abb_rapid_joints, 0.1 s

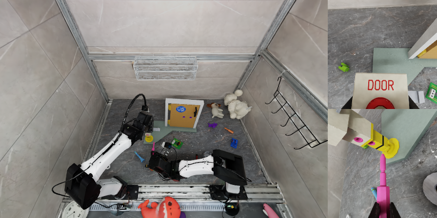R joints 79 108 57 11 39 84, 198 125 95, 74 45 -50, -5 -70 -71, 14. L joints -31 74 62 -35 -19 -18, 335 167 219, 72 -5 -70, -9 -100 -1, 50. Camera -120 63 901, 64 0 -77, 0 -100 0
T_ROB_R: MoveAbsJ [78.6,108.2,56.8,10.8,39.1,83.8], vmax, fine, tool0;
T_ROB_R: g_MoveTo 14.3;
T_ROB_L: MoveAbsJ [-31.0,73.9,61.6,-35.1,-19.0,-17.8], vmax, fine, tool0;
T_ROB_L: g_MoveTo 49.8;

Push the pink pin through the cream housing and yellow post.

T_ROB_R: g_MoveTo 0.0;
T_ROB_L: MoveAbsJ [-31.0,74.6,61.3,-34.8,-19.3,-18.5], vmax, fine, tool0;
T_ROB_L: g_MoveTo 7.4;
